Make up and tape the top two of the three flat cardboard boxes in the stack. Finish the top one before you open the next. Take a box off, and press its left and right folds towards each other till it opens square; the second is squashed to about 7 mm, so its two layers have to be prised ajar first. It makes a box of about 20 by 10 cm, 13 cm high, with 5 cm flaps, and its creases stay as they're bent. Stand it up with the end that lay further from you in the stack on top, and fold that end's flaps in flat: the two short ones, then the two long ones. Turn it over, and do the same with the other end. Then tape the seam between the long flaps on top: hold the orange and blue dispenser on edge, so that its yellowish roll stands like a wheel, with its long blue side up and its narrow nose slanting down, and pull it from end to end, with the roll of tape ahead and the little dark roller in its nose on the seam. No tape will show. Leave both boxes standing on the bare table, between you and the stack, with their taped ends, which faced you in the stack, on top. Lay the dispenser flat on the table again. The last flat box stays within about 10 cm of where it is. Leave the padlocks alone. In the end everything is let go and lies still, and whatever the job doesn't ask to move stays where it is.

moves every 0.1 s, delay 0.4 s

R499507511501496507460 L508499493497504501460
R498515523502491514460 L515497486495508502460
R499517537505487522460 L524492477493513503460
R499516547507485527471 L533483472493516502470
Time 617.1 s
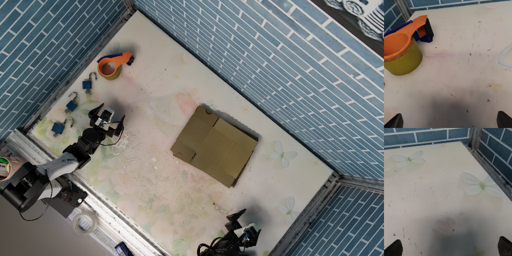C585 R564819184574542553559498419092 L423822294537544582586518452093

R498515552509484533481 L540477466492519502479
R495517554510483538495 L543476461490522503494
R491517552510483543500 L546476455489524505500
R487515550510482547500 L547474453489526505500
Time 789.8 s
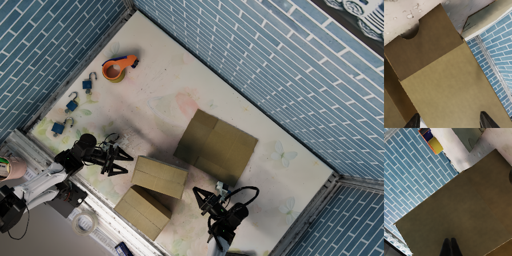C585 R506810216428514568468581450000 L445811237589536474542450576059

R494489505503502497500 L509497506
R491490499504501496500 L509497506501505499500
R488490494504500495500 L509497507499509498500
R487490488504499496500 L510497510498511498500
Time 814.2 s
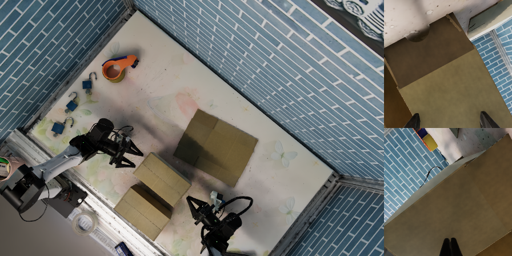C585 R500810207430516569469580449000 L452813242583536458555453569059

R496496503 L509494504504499497500
R496497503 L508495505504499498500
R496497503 L507496505504499498500
R496497502 L507496505503499498500
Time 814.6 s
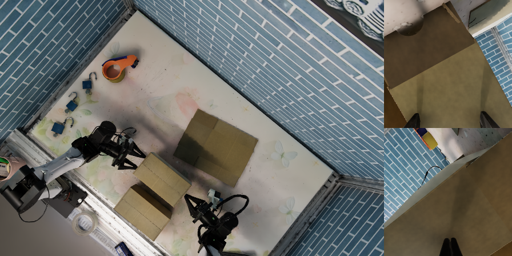C585 R498810209429515569467580449000 L455811240583535457555453569059

R497498502 L507496505503499498500
R499499501 L507496505503499498500
L506497504503499499500
L505498504503499499500
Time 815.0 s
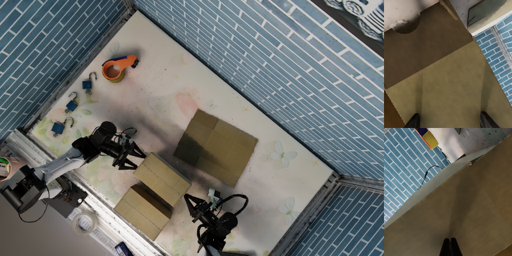C585 R498809209429515569468580449000 L455811240583535457555452568059

L504498504
L503498503
L502499501
hold
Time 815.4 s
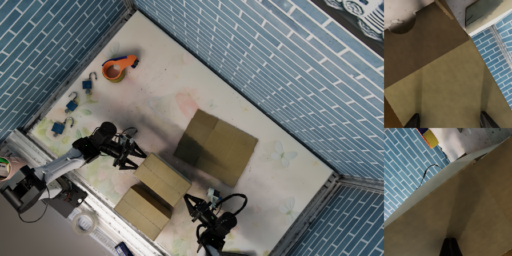C585 R497809210428515568469581450000 L456810240584535458554451568059

hold
hold
R498493503502500499500 L503500498
R496486505503500499500 L506500497
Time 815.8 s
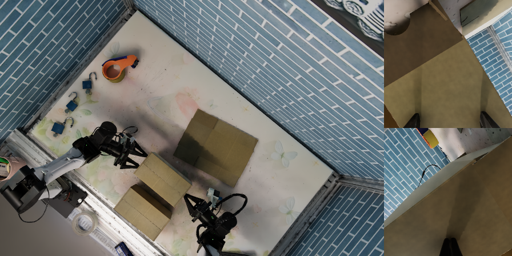C585 R498809210429515568469581450000 L457810241585535459553449567059

R493486505503500498500 L508500495500500499500
R488487504503498498500 L509500492500501498500
R488471504512495489500 L507476491510506487500
R489455505521492481500 L504451488520512475500
R491454507530490473500 L504452486528516468500
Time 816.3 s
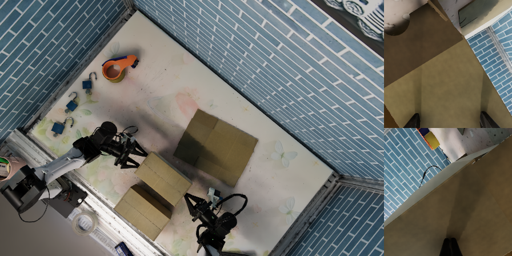C585 R498809210430515570468581451000 L457810242585535461553449568059

R492460509535489468500 L503460486533519463500
R491476507534488467500 L500475483533522464500
R490485505533488468500 L496485478533524465500
R490485505534489468500 L494486475534524466500
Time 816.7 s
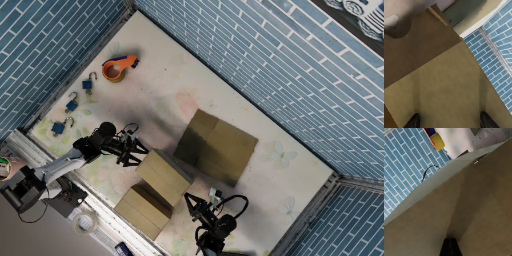C585 R499802211432515572476588458000 L460806245589532467546438563059

R491483505535489467500 L492484474535524465500
R491483506537489465500 L493481475539525464500
R492483506539488463500 L494481477544524463500
R492488507540488463500 L493487477546523465500
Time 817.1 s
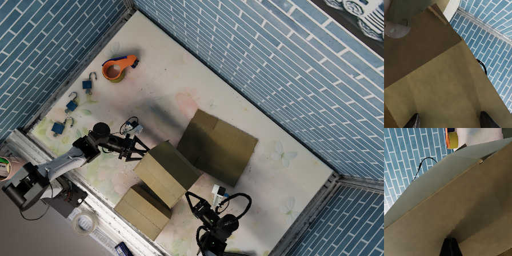C585 R499796213432515571507599485000 L462800249593518468529412536059

R492493508540488462500 L494492477547521466500
R489501504539487464500 L493498477547520468500
R486506500538487464500 L493503477547518470500
R484504498538487464500 L493506478546516471500
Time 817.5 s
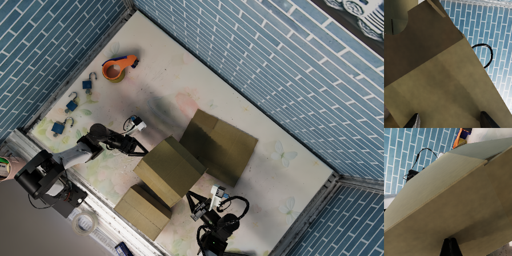C585 R500795214432516572537591516000 L463799249592504460505400503059

R483503497538486464500 L494510480544515473500
R483503497537486465500 L496507482543513472500
R483503497536486467500 L497502484542511472500
R482505496533486469500 L498502486539508473500
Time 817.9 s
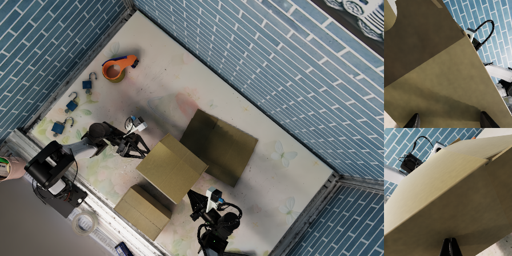C585 R501797215433516572563564544000 L462799248586499450478409464059

R482506496531487471500 L498503487536507475500
R483506495532486471500 L501503486538505474500
R483507495533486470500 L503505486540504474500
R483508492536485468500 L502510483543503473500
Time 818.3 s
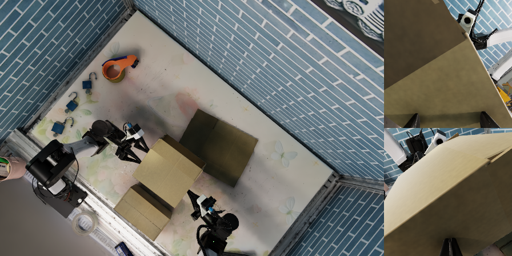C585 R500799214433516573574521563000 L460801246581501442454439436059

R484508489539484466500 L500515480545503473500
R484509488540484466500 L503519480546502472500
R485509488540484466500 L504523482546501472500
R485515486538484468500 L504529478544501474500
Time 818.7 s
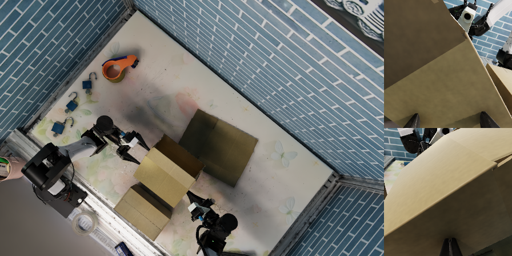C585 R500802213433516573570480569000 L460802246581503441443477421059

R486519484537483469500 L505533476542501474500
R486517486525486482500 L503531477527502484500
R485511489514488493500 L500524480513504493500
R483507490507489500500 L496515481505506497500
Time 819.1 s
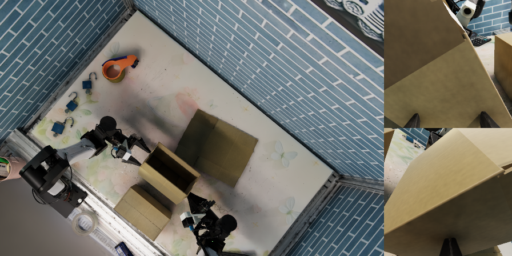C585 R500807211434517574550436559000 L460806244582507444444527422059

R482506490504489503500 L492513481501508499500
R490505486500490507500 L488507488498507500500
R498502483497491510500 L483498495496507502500
R506495486490497511500 L484496503496502507500
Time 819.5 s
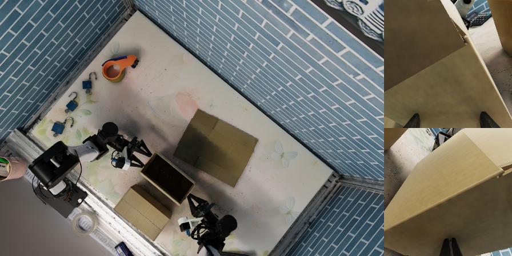C585 R501815209434517573531418547000 L461815241584510447451552431059

R514491491484503510500 L487495512496496511500
R514490489480507512500 L486494513496493513500
R512490487479507513500 L484499510495492515500
R510495487479507513500 L482502506494493515500
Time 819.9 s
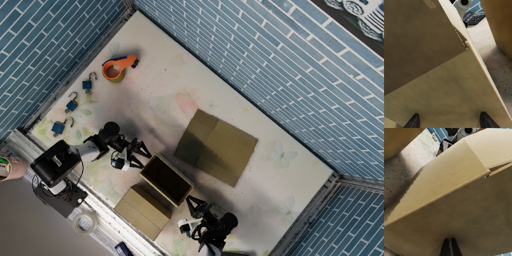C585 R500817207430516569529418549000 L460817240583511445448552433059

R509499487480507513500 L482501504495494514500
R505501487482505511500 L482503501495495512500
R502501487484504510500 L483505498495496510500
R501500491489503508500 L486506497496497508500
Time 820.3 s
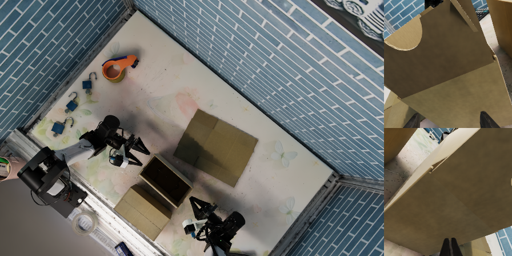C585 R504814206432521570537427557000 L458813244584517448447548430059

R501499493493503506500 L489505499496497506500
R502498495495503504500 L490503500497498505500
R502497495496502504500 L491502500498498503500
R502497495496502504500 L492500501498498503500
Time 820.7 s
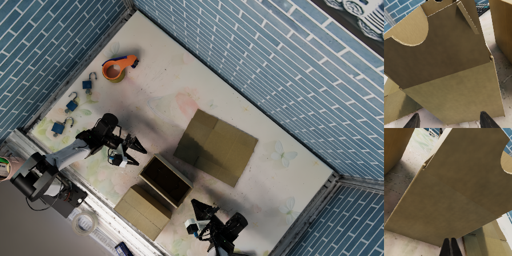C585 R505815203433526569544439566000 L455813244584523450445542427059

R502497495496502504500 L493499501
R502497496497502503500 L494499500
R501497498498501502500 L496501499
R500498499 L497503498
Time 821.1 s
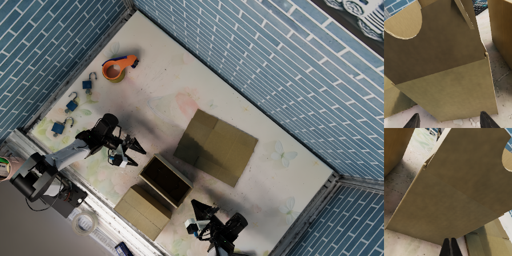C585 R505815203433527569545441567000 L454814244583525450444538426059

L498503499
L498502499
R501499501 L499502499
R501499502 L499502499
